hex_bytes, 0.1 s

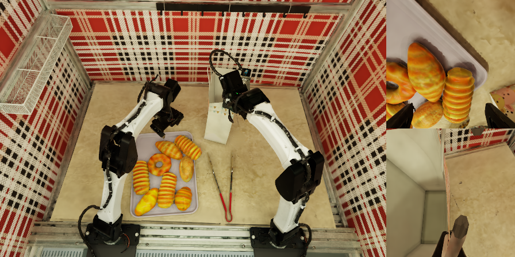R 182 709 573, 21 72 66, 96 0 -30, 2. L -91 854 529, 9 100 1, 68 -7 73, 81. Camera 970, 1 85 53, 100 -1 0

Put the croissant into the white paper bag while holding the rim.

800800800800800800FFD8027EB8128177F77C9193
